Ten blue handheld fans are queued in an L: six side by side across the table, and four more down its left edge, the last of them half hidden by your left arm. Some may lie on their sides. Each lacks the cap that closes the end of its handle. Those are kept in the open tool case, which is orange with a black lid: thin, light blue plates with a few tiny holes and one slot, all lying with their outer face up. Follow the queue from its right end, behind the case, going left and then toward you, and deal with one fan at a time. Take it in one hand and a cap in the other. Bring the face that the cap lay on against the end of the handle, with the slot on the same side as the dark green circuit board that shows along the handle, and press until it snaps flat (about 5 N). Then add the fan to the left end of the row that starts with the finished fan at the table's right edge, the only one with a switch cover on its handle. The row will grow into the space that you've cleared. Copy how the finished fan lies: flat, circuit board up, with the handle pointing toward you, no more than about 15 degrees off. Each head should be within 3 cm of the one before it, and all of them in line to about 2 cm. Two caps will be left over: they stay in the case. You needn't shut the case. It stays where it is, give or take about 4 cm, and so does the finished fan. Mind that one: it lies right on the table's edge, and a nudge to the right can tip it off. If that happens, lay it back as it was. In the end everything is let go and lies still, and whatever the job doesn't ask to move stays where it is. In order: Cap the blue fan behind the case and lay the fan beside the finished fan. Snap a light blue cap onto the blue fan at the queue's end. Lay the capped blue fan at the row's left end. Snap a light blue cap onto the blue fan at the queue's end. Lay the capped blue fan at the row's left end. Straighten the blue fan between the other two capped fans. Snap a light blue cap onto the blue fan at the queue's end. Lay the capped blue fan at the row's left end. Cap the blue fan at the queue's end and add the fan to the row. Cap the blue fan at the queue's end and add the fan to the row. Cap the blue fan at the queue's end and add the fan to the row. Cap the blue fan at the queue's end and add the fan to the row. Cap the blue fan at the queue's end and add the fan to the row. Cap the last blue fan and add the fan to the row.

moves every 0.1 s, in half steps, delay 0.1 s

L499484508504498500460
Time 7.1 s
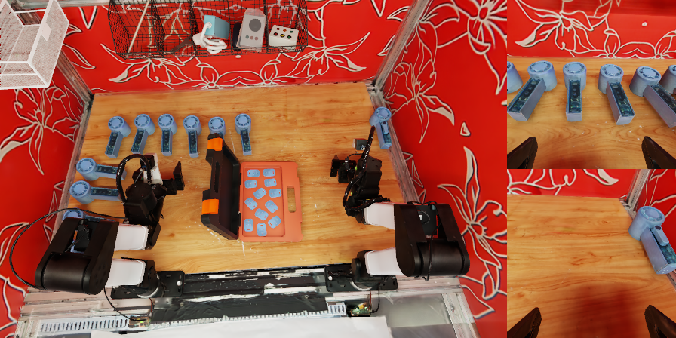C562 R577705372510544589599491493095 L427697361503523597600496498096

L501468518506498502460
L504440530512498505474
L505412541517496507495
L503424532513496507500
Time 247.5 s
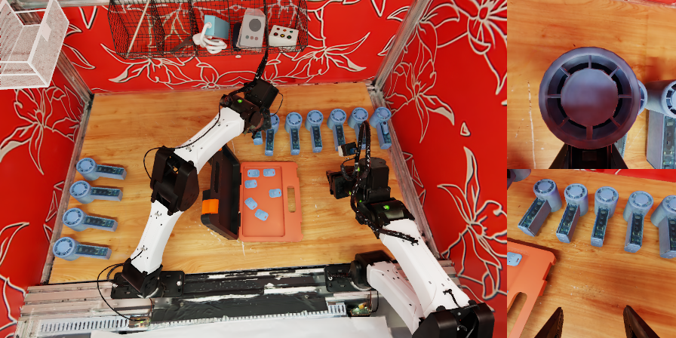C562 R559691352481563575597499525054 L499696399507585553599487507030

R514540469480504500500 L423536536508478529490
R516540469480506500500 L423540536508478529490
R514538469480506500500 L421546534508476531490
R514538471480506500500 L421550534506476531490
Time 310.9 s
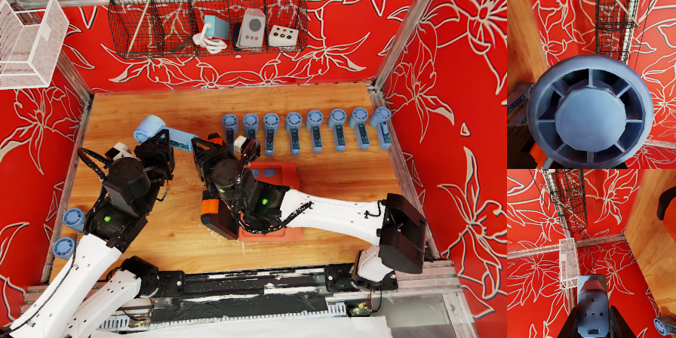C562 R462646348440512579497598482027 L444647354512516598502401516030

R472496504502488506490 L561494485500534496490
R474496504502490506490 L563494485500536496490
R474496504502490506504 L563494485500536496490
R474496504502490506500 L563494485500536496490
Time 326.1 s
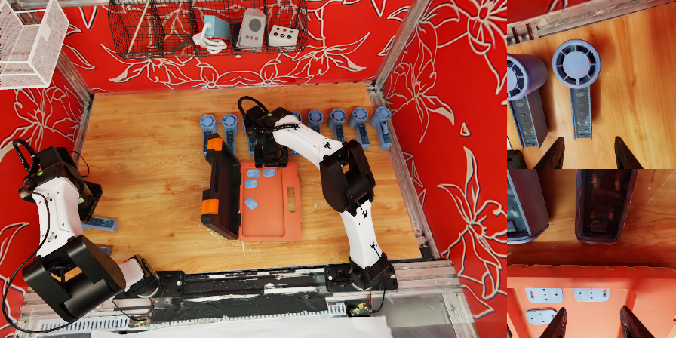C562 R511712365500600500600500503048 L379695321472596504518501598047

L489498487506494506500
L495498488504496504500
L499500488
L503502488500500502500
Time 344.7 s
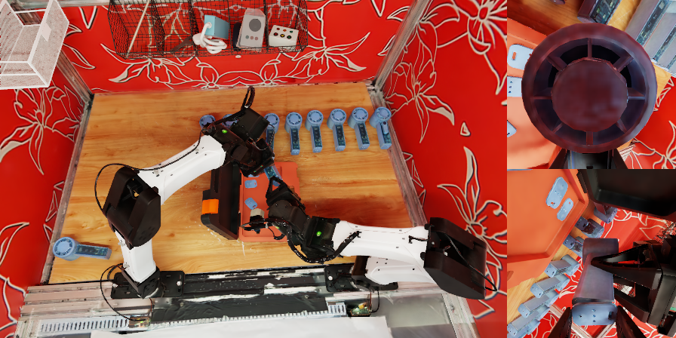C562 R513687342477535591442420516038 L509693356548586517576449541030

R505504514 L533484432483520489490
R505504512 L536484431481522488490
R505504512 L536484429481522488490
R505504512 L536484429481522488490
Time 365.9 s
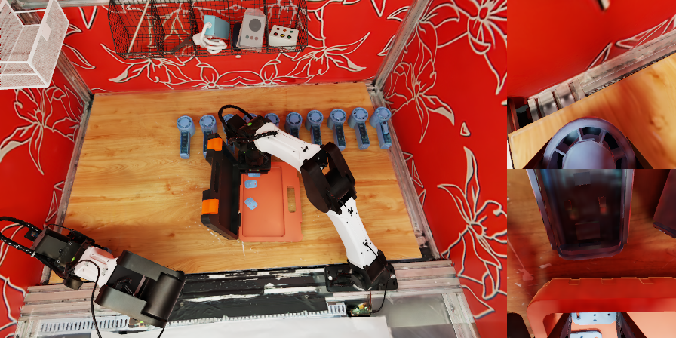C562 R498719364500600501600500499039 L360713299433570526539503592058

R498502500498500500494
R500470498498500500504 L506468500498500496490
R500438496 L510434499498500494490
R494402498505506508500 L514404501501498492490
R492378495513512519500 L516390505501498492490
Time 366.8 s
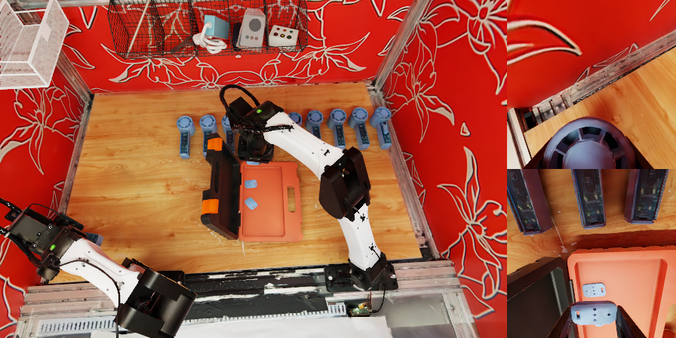C562 R497695364488599512599513492039 L364691306439572533547499588058

R467402483521512540500 L545468540504502480490
R465410485521512540500 L541468539503502482490
R461406487523512544500 L539464541503502484490
R459396487526512548500 L539460543503502486490
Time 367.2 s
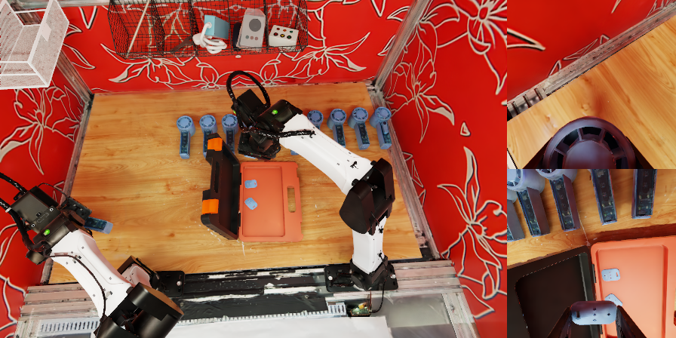C562 R495681361475594523595529487039 L372686315450578539554492584058

R453390484528510552500 L539460543503500488490
R447390486530508554500 L539460543503500488490
R441392485530506558500 L539460543501498488490
R435394485529506560500 L537460543501496490490
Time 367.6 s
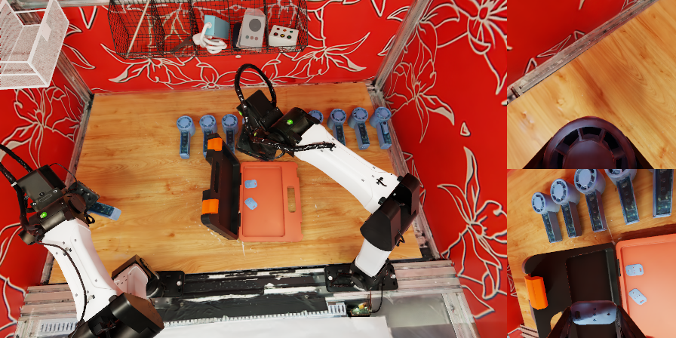C562 R490668358459584535586549486039 L380680324460581543559487580058

R427396482527504562500 L539460543501496490490
R421394480527502566500 L537460541501496492490
R418398477527500566500 L537462539501494492490
R416402475525498566500 L537462541501494492490
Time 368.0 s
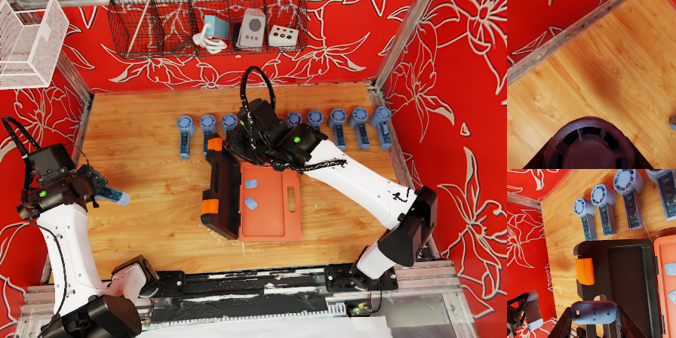C562 R482659354441568544572568490039 L388674333467583545562483576058

R414408471523496564500 L537462541500494494490
R414410469521496562500 L537462541500494494490
R414418465519496560500 L541462543500494496490
R413420463520496558500 L543462545500492496490
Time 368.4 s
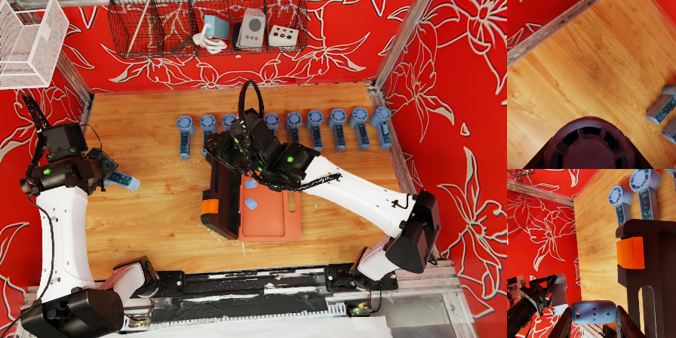C562 R469654348427551545555583496039 L396669341473584546564479574058

R418426466518496556500 L539464541500492498490
R424446472513494545500 L533466537502492498490
R431470481509496535500 L526470528502492500490
R441486485506496525500 L520474526502492500490
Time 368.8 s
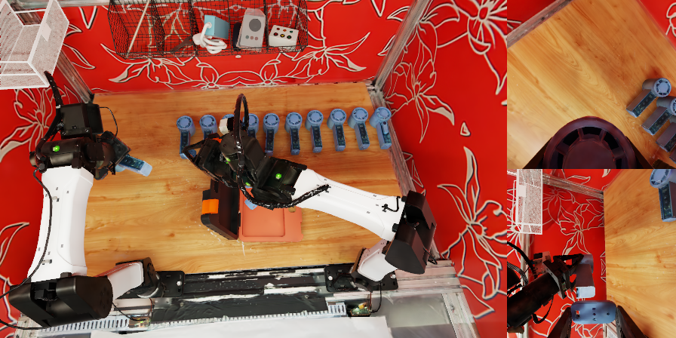C562 R458649342417534545538592502039 L404664349477585547565477573058

R451490486506496521500 L516478521502492502490
R461486487507496519500 L511482517502492502490
R471480490507496517500 L505486510502492504490
R474480496507498515500 L501486510502494504490
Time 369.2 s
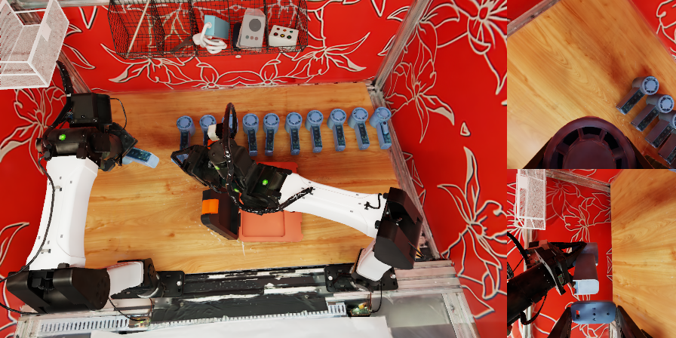C562 R451651340415530543534594502039 L409662353479585548565475572058

R476482500505498512500 L501484510502494504490
R474482504505498510500 L501484512502496506490
R472476504505498512500 L503484512502496506490
R471468506507498513500 L503486512502496506490
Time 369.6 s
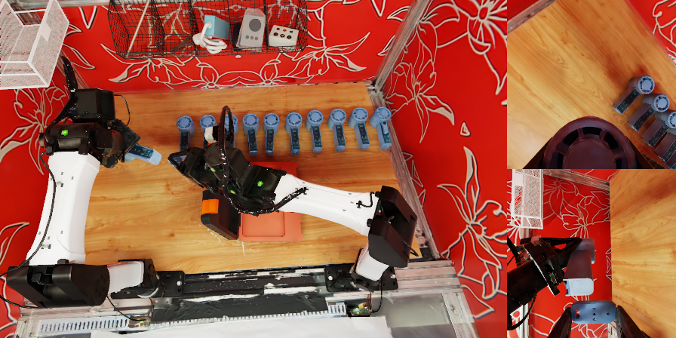C562 R449654340415531543535594502039 L411661355479585548565475572058

R476464504507498515500 L501488510502496504490
R480462500507498515500 L496490506502494504490
R484464499507498515500 L492490503502494504490
R486462499507498515500 L492490503502494506490
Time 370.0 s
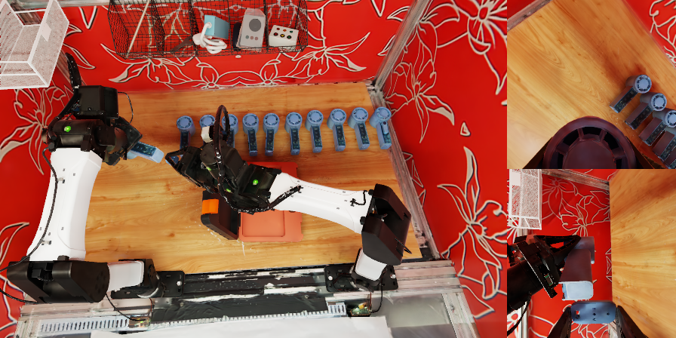C562 R447654341415531543535594501039 L412660356480585548565475571058

R486462497509498515500 L492490503502494506490
R486462497509498513500 L492492501502494506490
R486462497509498513500 L494494502502496504490
R488466499507498511500 L494496500
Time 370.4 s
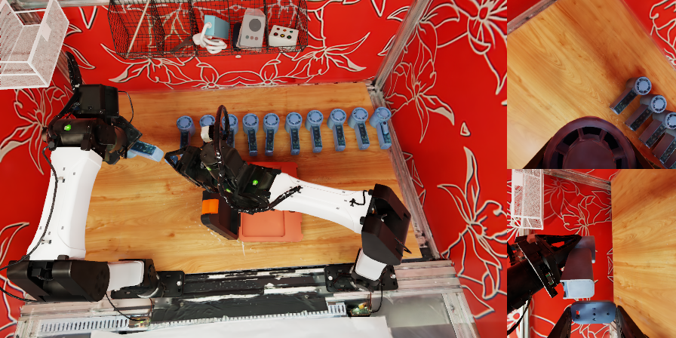C562 R447653341414529543533594502039 L412659356478585548565476572058

R492474499505500508500 L496496500
R496486500504500504500
hold
hold
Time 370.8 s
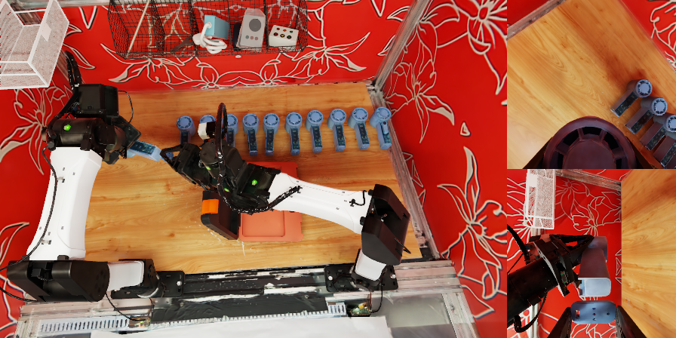C562 R445649341413524543528596504039 L411659356477584548564476573058

R502504500
R502504500
R502504500
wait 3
R502504500
hold
R496504502498500500500
R490506503496498502500
R484506503
R482504505
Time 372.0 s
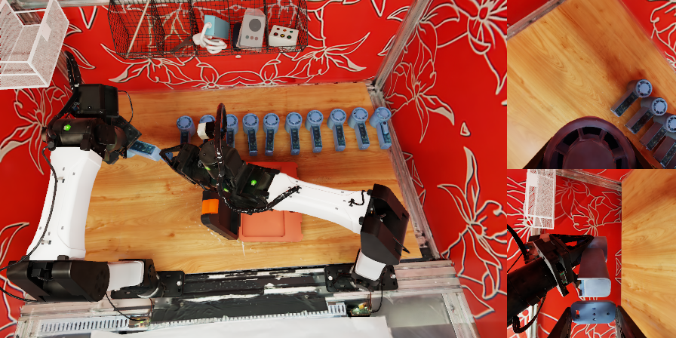C562 R445650341413524543529596505039 L411659356477584548564476573058

R482500505
R486496503
R490494501
R494494500
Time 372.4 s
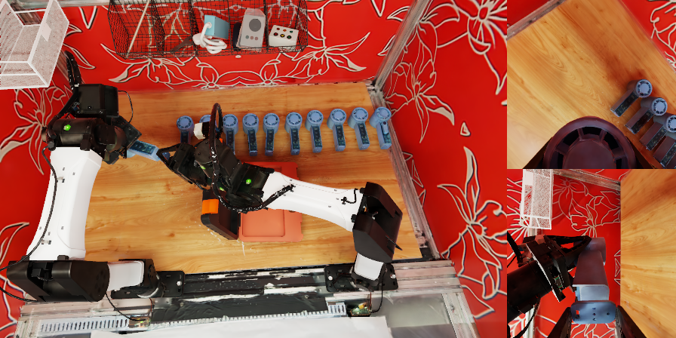C562 R442651342413525543529595505039 L411659356477584548564476573058

R496494500
R496494498
R496494498
R496494500
R496496500
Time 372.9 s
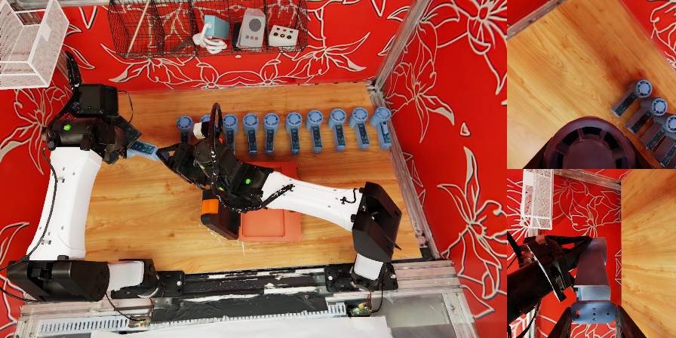C562 R442651342413524543529596504039 L411659356477584548564476573058

hold
hold
hold
hold
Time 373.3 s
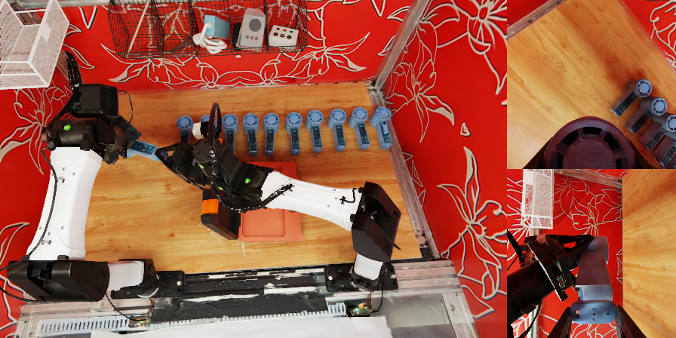C562 R442651342413524542528596503039 L411659356477584548564476573058

hold
R496498504
R492500503
R490500505
R488502505
R487502507
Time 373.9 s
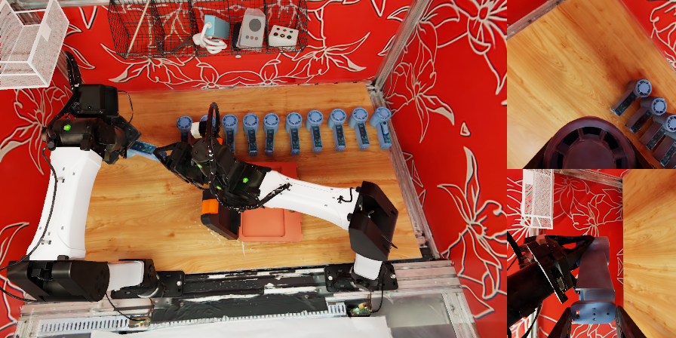C562 R440651342412524542528596503039 L411659356477584548564476573058

R487502507
R483506511498500498500
R475510514496502494500
R469516518497502492500 L506502500
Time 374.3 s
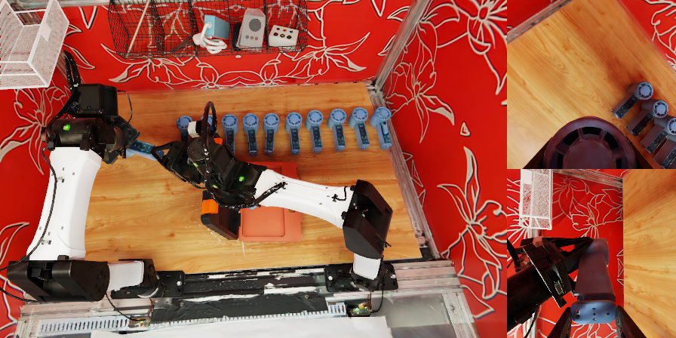C562 R438651343413525542528596503039 L409659356474584548563477574058

R466522519495500490500 L514504499498504496490
R466528519496496496500 L524508496497508492490
R464532519500494502500 L533512493495512490490
R471530512500494504500 L541516493493514485490
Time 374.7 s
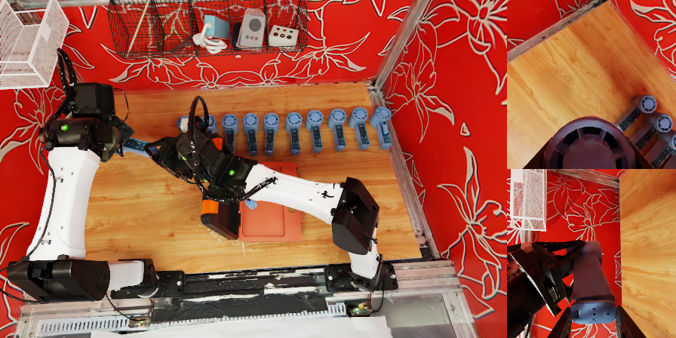C562 R434652346413528542532595502039 L405657357467580549561479576058

R477528510 L547518494493516483490
R483528509 L553520492492518479490
R485528507 L557522492492518477490
R485528507500498502500 L557522492492520477490
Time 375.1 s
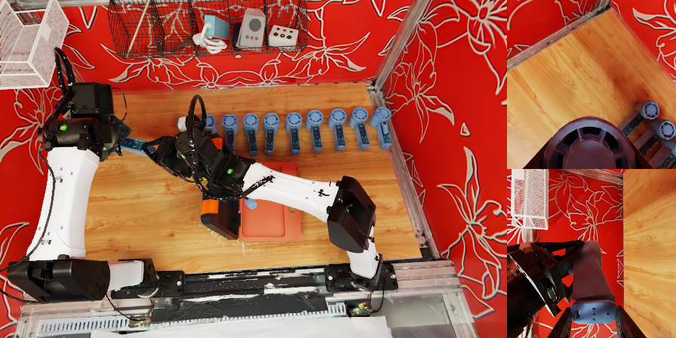C562 R433652346412526540530595503039 L403656357464579549560480577058

R485528507500498504500 L557522492492520477490
R496522500502500506500 L557522492492520477490
R506518494502504504500 L559522491490520477490
R506518494 L559524491490520477490
R517512493 L559522493492518477490
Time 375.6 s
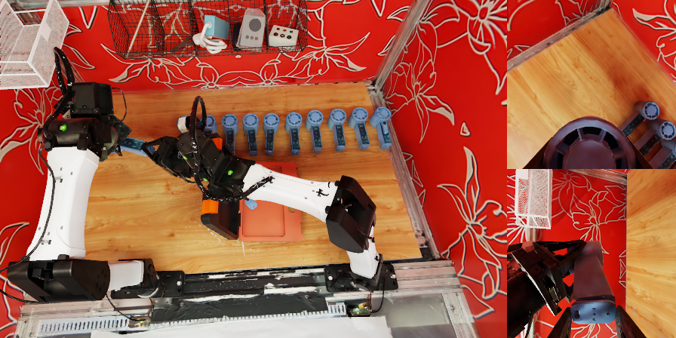C562 R432652346411523540527596505039 L403656357464579549560480577058

R521510492498506498500 L557520492492518479490
R523508490498506498500 L555520492492518479490
R521506490498506498500 L547518492493516481490
R519504489 L541516493493512483490
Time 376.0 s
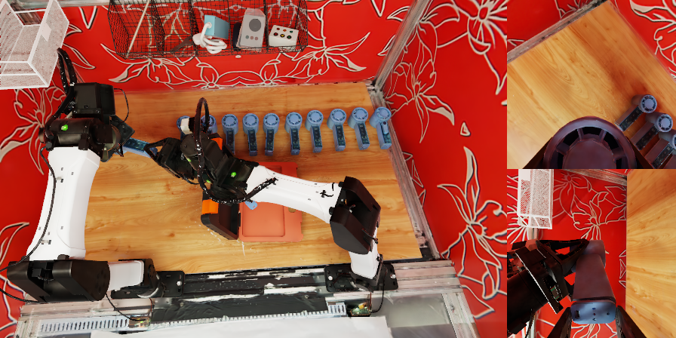C562 R434652346411523540527596505039 L406657357468581549562478576058

R521502490 L535514493495510488490
R519500489 L531512494495510490490
R519498489 L525510494495508490490
R515500489 L521510494495506492490
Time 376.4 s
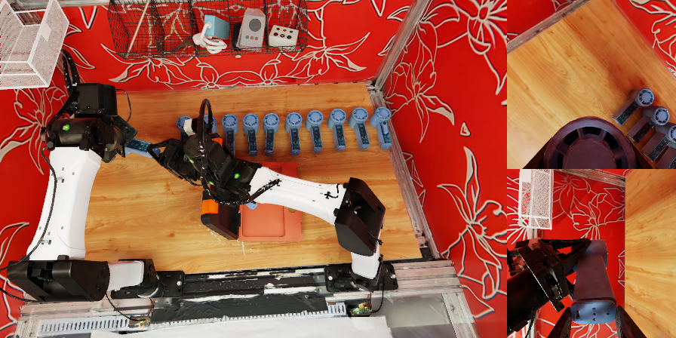C562 R436652345412523541528596504039 L408658357472582549563477574058

R513500491 L516508495496506494490
R511500493 L514506497496506496490
R509500493 L510506497498506496490
R507500492 L510506497498504496490
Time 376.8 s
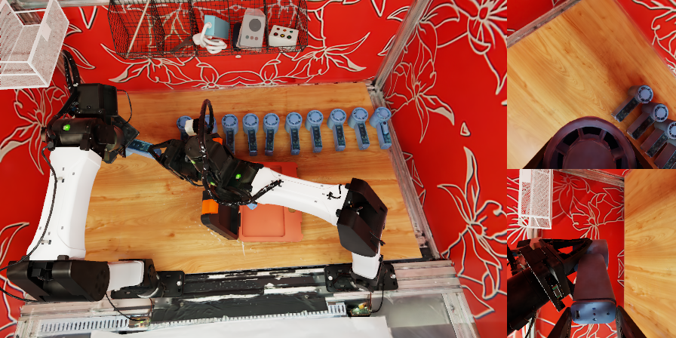C562 R437652345412524541528596504039 L409658357473583549563477574058

R506500494 L510506497498504496490
R506500494 L510506497498504496490
R507500492 L510506497498504496490
R506500494 L510506497498504496490
R506500494 L510506497498504496490
R506500494 L510506497498504496490
R506500494 L510506497498504496490
R507500492 L510506497498504496490
R507500492498502500516 L510506497498504496490
R506500494498502500516 L510506497498504496490
R506502494500502500512 L508504497
R506508496 L504500498
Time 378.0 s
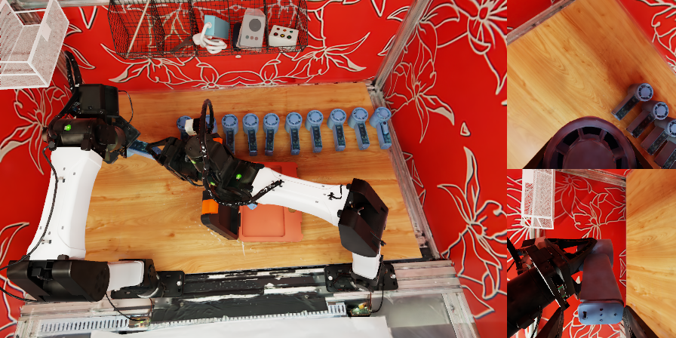C562 R437651344412523541527596504053 L410659356474584549563477574058

R506508496 L504500498
R506510496
R531504488500500496500 L485502509500504500490
R556498478502500494500 L468504522502504502490
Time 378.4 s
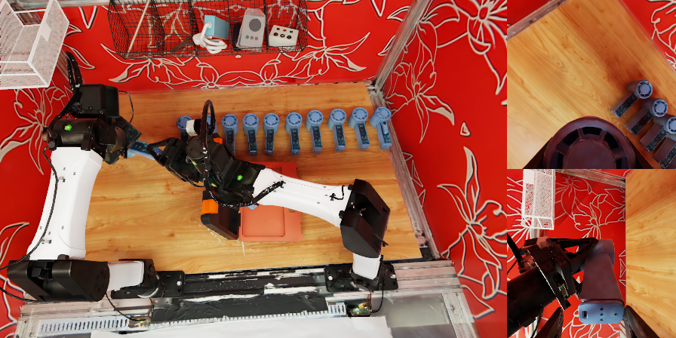C562 R438651344412523542527596504054 L411659356477585548564476573058

R554494480502500494500 L464500523504502504490
R565472489513498493500 L445500538507502515490
R578470500521498486500 L437502555511504519490
R586478503523498482500 L439506565512506521490
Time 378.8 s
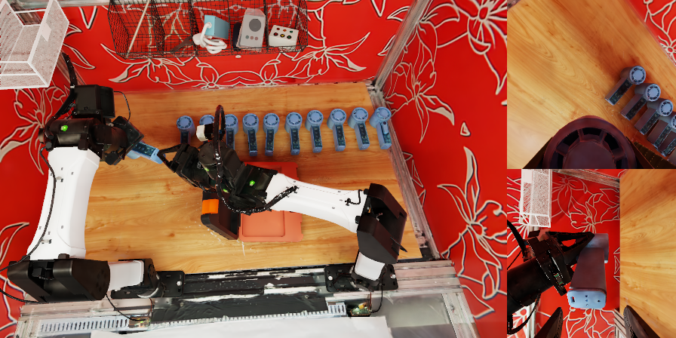C562 R445652340413525542530595505055 L414661357489587549568471567058

R593480511526498480500 L440514570512510523490
R595486513526498478500 L444518570512512525490
R591496513524496476500 L445516568512512525490
R591506511522496474500 L447516568512512527490
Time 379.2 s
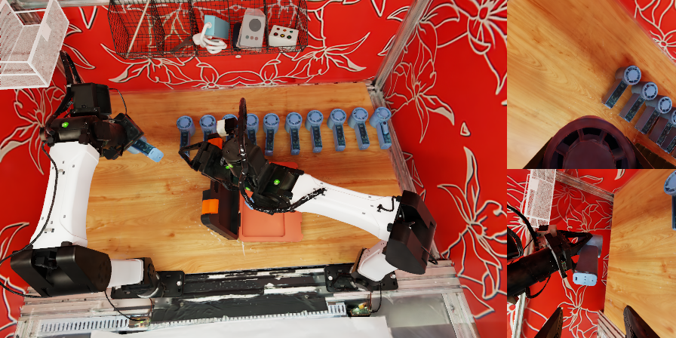C562 R460650342416528546538591515055 L413664363494585552576470558058

R589512511522496474500 L445518568512514527490
R588516509520496473500 L445520566512512527490
R586520509520496473500 L445524568512514527490
R586522509518496473500 L445526568512514529490
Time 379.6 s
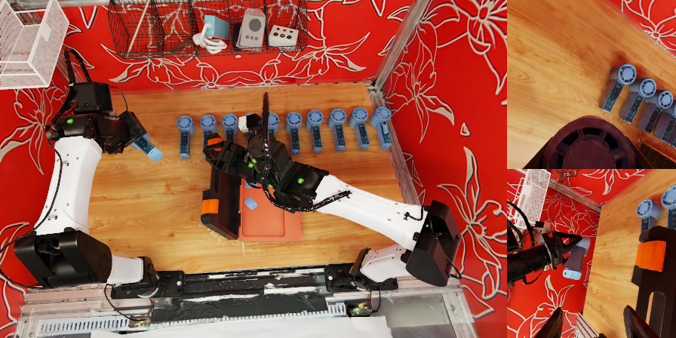C562 R473652345420533550549584522055 L414667368500584554583470546058

R584526509518496473500 L445526566512514529490
R584528509516496473500 L445526566514514529490
R584532507516496471500 L445528566514514529490
R580532504514496473500 L445528566514514529490
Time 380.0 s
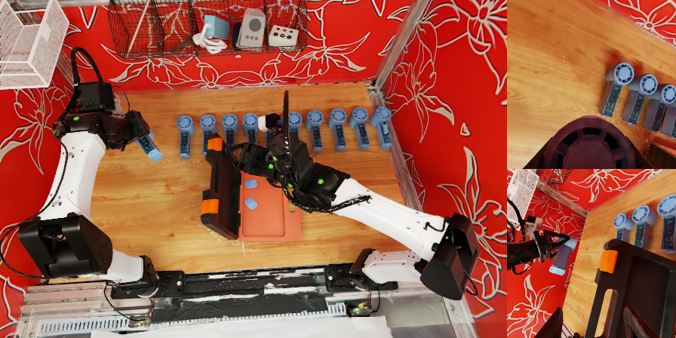C562 R487656348425538554559576527055 L415672374505583555590472533058

R580534502512498473500 L445528568514514529490
R580538502512498471500 L443530568514514529490
R578538502510498473500 L443528566514512529490
R578540502510498471500 L443530568516512529490
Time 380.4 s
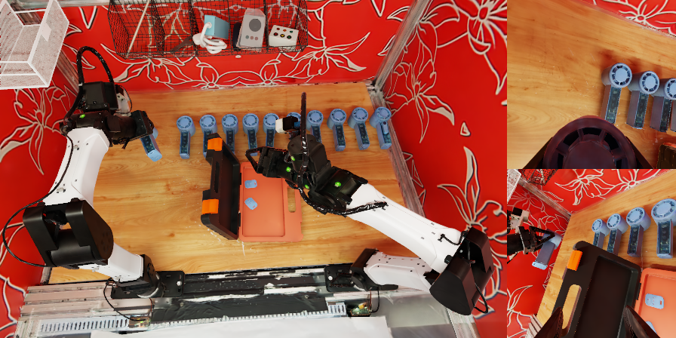C562 R500662350432544559569566530055 L415677380510582556595475519058

R578542500508498471500 L444530570516512529490
R576540498508498473500 L443528568518510529490
R578542498506498472500 L442528570518510529490
R579544496506498470500 L442526572520510530490
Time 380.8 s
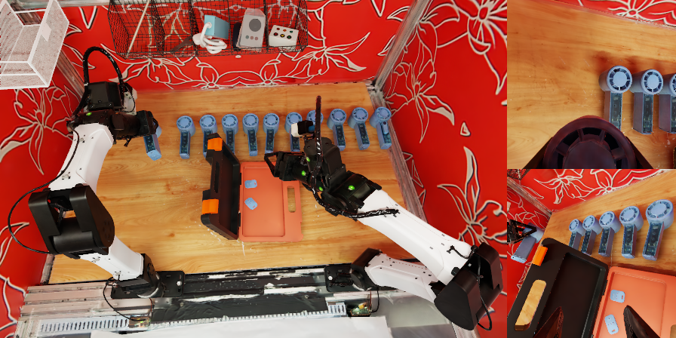C562 R512669351440550563578555530055 L416681386515581557597478505058

R575544496506498472500 L442524570520510530490
R575546494504496470500 L442522572520508530490
R575546492504496470500 L442518576522508530490
R573542492504498470500 L442514578524508530490
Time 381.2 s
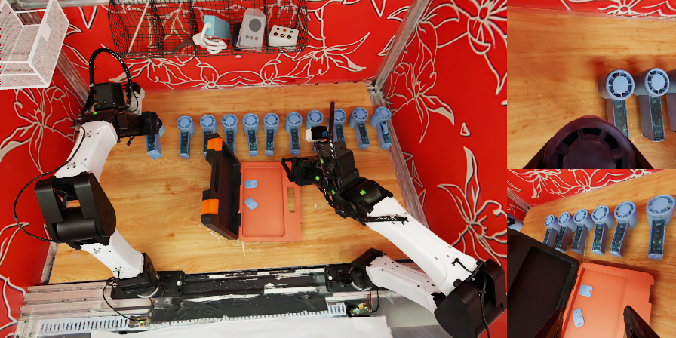C562 R525676352450556566585543529055 L417687391519579558598482493058

R573544490502498470500 L443510582526506530490
R575544490502498470500 L445506584528506530490
R575544490502498470500 L445504584530504528490
R575544486500498470500 L447506582530504528490
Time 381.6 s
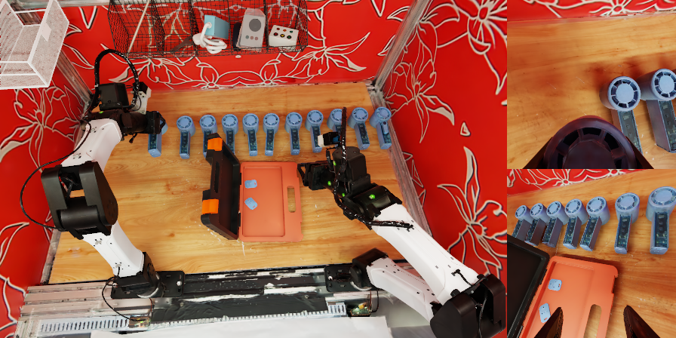C562 R537683352460561568592530527055 L418691397522577560597487482058

R575542484501498468500 L447508582528502526490
R573540486500498470500 L450508580528500526490
R568538483498498472500 L446508570524496524490
R559534485498498474500 L447508558520492522490
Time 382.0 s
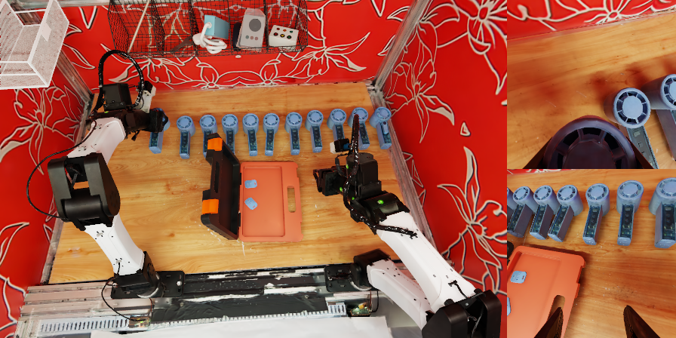C562 R550689351471565570596517524055 L418695404524574563596492473058

R549528484498498478500 L448506550518490522490
R539524485497498482500 L446508546517488519490
R533518487497498486500 L447508542515486519490
R527514490497498488500 L447510540513486519490
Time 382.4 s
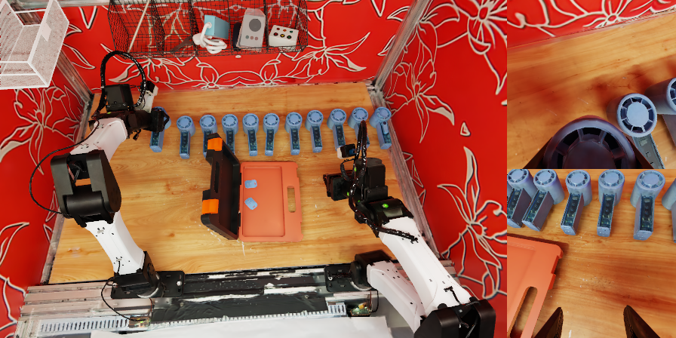C562 R558694350479568570597507522055 L418696406524572565595494471058

R523512490497500492500 L447512536511486517490
R519510489496500494500 L445514534511484517490
R519512489496500494500 L445514532511484517490
R519510489496502494500 L446514530511484517490
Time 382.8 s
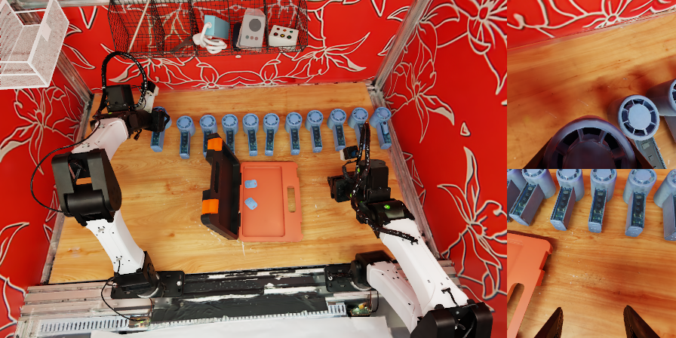C562 R561695349482569570598503522055 L418697407525572565595495470058

R519512489496502496500 L446518528509484517490
R517508489 L446520526507484517490
R511506491 L446520526507484517490
R505502492 L446520526507484517490
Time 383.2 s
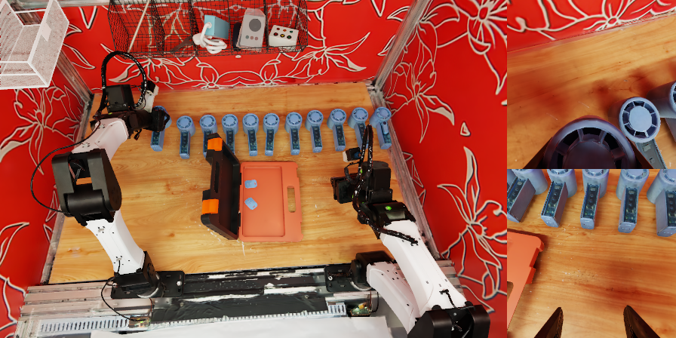C562 R564696349485570570598501519055 L418696407525571566595495470058

R501502492 L446518526507484517490
R501502492 L446518526507484517490
R501502492 L446518526507484517490
R500504494 L450514522507484517490
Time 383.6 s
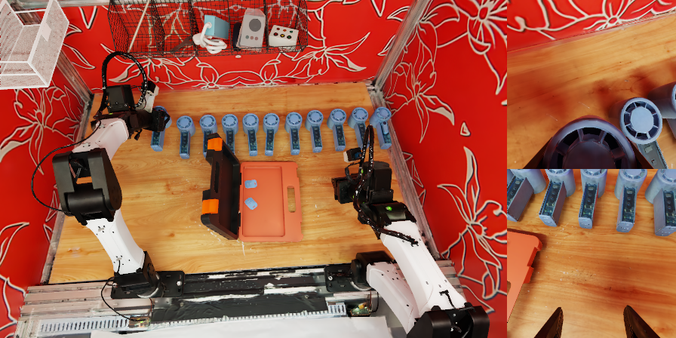C562 R564696349486570570598500519055 L418698408524571566595495470058

R498502496 L454504518507486515490
R496502498 L461494513507488513490
L471494508503492508490
L486498503502494506490
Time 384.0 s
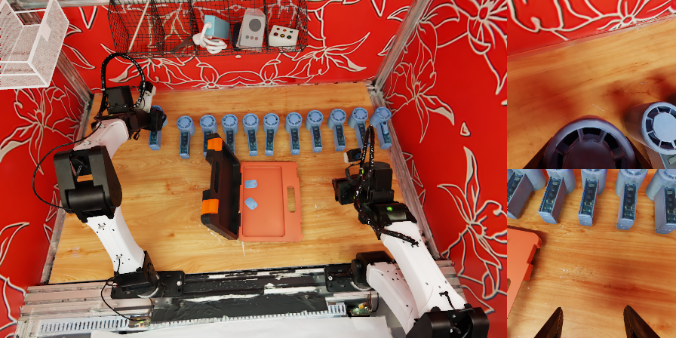C562 R564697348486571569598500520055 L413699410518570569597501474058

hold
hold
L504500498
L506500498
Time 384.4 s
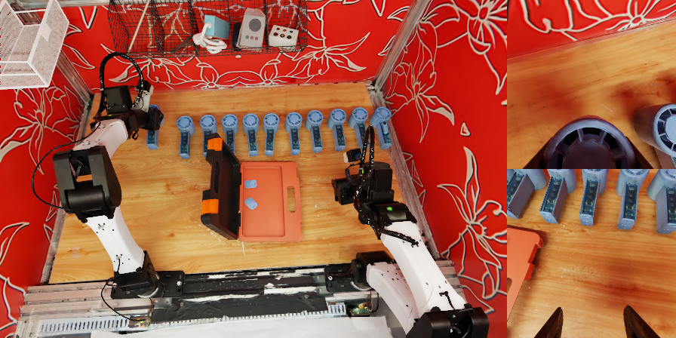C562 R564697348485571569598501520055 L411699411514570570597504477058

L506500498
L504500498
L502502498
L502500498
L504500498
hold
L514504499504502498490
L524506500510504497490
L537516493512506497490
L543512493514508497490
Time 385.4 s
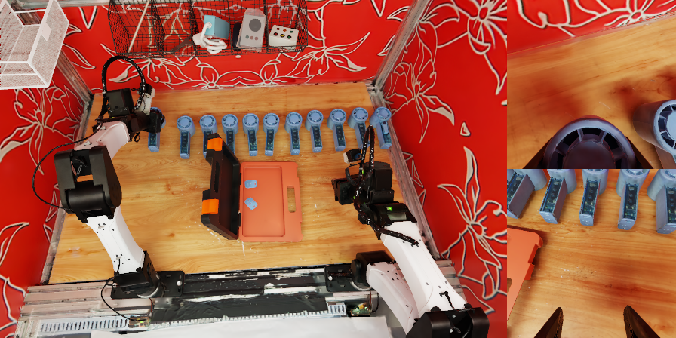C562 R564697348485571569598501520055 L413702409515571569597503476058

L532508501514506497490
L517498511516504497490
L507490517516502497490
L503498516512502497490
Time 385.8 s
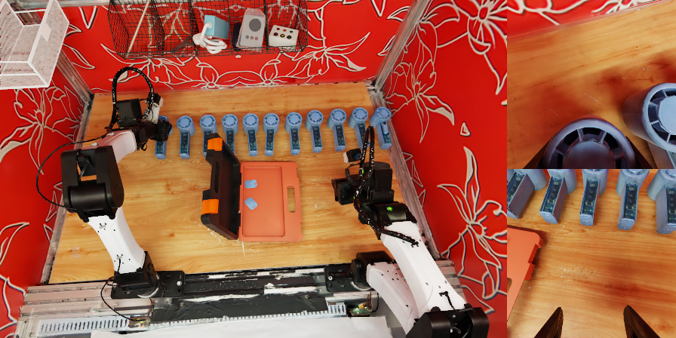C562 R564697348485571569598501520055 L417708407517570570596503474058

L503508510508502497490
L503516508506502496490
L506522504
L504520504
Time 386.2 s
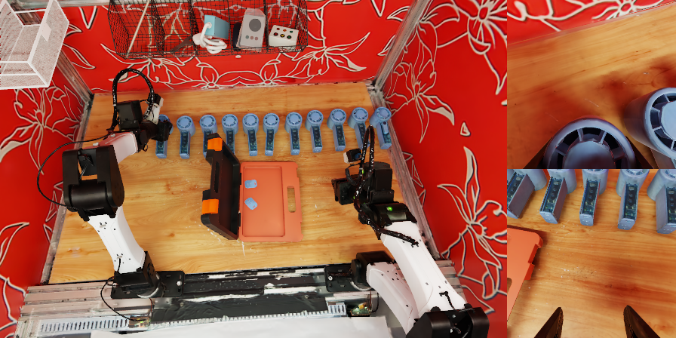C562 R564697348485571569598501520055 L417709408517567572596504473058

L504516504
L504512506502500498490
L506510504
L504510504
